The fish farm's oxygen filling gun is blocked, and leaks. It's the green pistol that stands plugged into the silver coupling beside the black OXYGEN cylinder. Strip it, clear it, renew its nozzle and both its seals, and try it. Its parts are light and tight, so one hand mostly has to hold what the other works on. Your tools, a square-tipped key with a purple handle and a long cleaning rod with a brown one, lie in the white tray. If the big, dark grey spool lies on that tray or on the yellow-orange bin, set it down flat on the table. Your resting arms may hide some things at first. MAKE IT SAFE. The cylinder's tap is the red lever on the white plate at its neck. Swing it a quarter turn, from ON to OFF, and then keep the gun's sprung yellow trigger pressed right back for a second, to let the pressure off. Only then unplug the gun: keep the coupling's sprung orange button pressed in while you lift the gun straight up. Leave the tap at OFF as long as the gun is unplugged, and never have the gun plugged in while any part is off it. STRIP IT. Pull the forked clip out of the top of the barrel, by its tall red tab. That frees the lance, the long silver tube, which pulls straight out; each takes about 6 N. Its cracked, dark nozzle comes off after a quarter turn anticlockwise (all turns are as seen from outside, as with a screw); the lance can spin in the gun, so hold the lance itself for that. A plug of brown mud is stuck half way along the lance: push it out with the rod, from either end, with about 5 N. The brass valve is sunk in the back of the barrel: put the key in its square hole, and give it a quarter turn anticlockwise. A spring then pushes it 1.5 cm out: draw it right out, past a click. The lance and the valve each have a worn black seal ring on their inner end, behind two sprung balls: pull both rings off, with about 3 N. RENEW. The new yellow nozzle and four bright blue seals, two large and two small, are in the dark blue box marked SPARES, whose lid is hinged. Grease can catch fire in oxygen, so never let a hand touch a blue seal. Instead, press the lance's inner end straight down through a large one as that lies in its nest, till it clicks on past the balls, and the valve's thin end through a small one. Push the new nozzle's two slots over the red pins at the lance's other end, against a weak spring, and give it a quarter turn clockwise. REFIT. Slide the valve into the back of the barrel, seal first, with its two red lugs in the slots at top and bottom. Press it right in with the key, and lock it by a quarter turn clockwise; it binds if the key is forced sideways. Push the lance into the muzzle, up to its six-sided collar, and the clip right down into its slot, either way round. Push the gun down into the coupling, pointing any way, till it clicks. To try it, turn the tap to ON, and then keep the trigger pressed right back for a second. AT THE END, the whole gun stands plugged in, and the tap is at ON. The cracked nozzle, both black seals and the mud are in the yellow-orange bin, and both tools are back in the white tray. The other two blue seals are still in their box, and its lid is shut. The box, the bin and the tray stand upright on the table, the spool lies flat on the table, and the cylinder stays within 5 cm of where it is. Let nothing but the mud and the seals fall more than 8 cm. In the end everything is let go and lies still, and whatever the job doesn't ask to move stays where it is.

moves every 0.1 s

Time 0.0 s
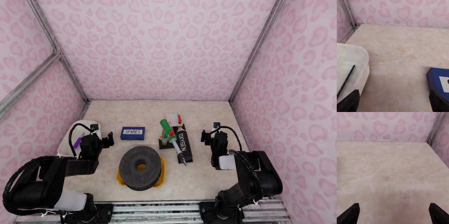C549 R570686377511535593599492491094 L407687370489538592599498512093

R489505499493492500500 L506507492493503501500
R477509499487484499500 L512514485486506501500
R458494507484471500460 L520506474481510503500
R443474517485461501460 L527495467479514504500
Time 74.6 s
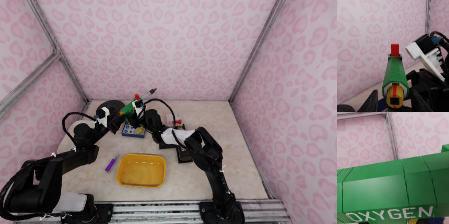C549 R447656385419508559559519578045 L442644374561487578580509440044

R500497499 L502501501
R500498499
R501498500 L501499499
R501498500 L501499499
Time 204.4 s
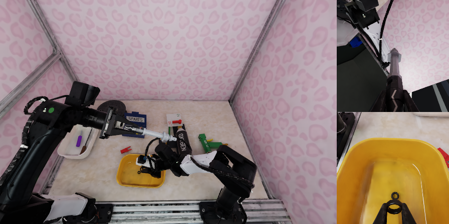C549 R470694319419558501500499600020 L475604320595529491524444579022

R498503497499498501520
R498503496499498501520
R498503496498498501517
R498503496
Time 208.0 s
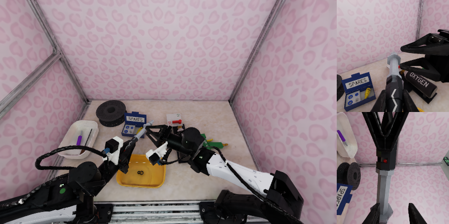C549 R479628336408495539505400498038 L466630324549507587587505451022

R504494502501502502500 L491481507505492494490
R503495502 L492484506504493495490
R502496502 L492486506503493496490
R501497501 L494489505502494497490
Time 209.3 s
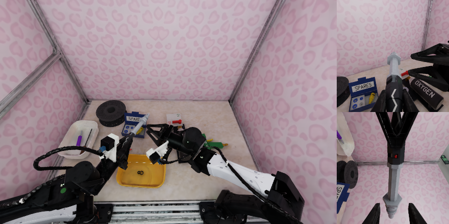C549 R480626337409493541507400497038 L464626326542501591590503458022

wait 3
R495501504498501500500
R491501507496502500500
R482501512494501500500
R474505514492500499500
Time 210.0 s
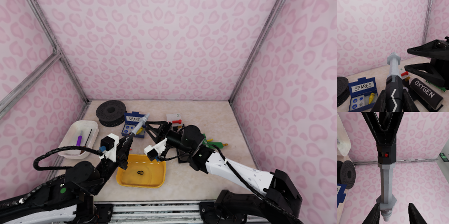C549 R478623339410491542509400498038 L464626326543501590590503457022

R473508512493499498500
R476510509495499497500
R485510504497499497500
R490511502497499497500
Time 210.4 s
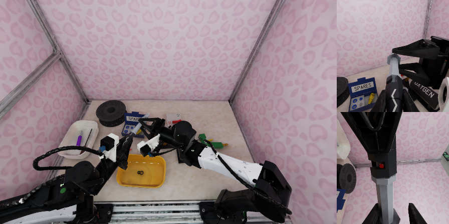C549 R472623342410492542509400501038 L464626326543501590590502457022

R494511500498499497500
R494510500498499497500
R494510500498499497500
R494510500498499497500
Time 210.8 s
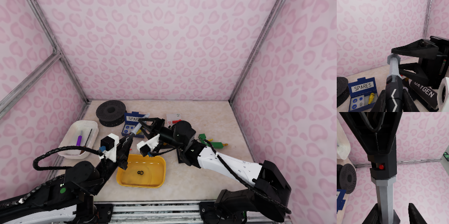C549 R472624342409493542509400502038 L464626325543501590590503457022

R495510500498499497461
R497508500498499498461
R499504500499500499483
R500500500500500500484 L501502500
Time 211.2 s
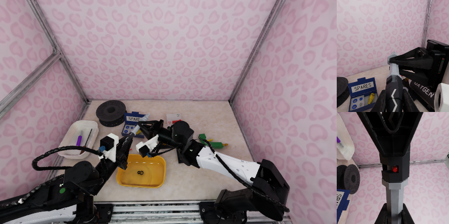C549 R471626342409495541507400503017 L464625325543501590590502457022

R500500500500500500484 L501502500
R500500500500500500484 L501502500
L501502500
L501502500
L500502501
L500502501
L500502501
L501502500
L500502500
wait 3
L498501501494498489490
L497501502489497478490
L498502501481496465490
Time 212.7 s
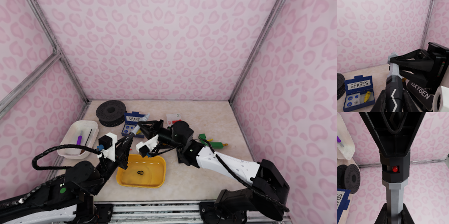C549 R471626342409496542506400504017 L464626326542501591590490458022

L498503501476496456490
R500498499 L499501501472496448490
R500496499 L498500501470496443490
R501496499 L500499499468497440490
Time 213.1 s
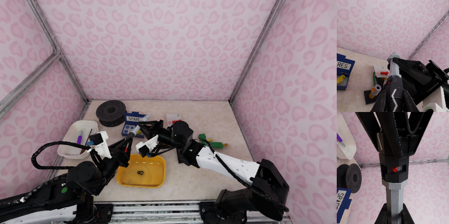C549 R471627342409497542505400504017 L464626326540503591573439470022

R500496499 L501498498467497439490
R500496499 L501498498467498440490
R501496499 L501497499468498441490
R501496499 L501496499477499456490
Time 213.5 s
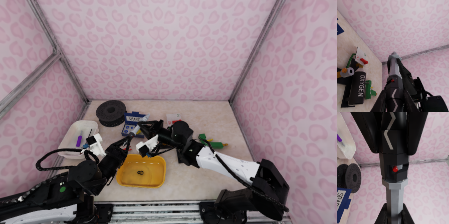C549 R471627343409496542506400504017 L465626325540506592526404495022

R500497499 L501495499485499470490
R501497499 L501496499492500485490
R501497500 L501496499497501494490
R503498503501501501490 L501496499
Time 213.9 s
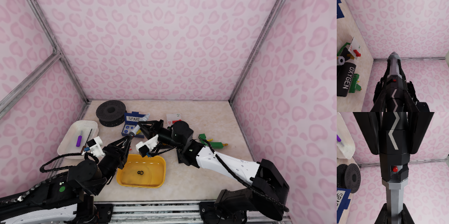C549 R471626343409496542506400504017 L465625325540506591508400503022

R505498506 L501496499
R508498509501503501490 L501496499
R509498511500504501490 L501496499
R511499514500505500490 L500497499
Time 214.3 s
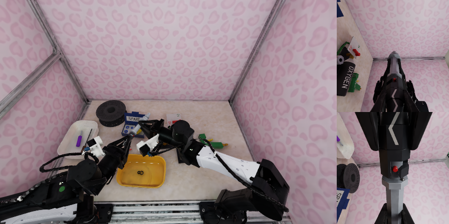C549 R472626344410495542507400503017 L465625325541506591508400503022

R513500516500506500490 L500498499
R512500516500505500490
R511500514500505500490
R508501510499504500490
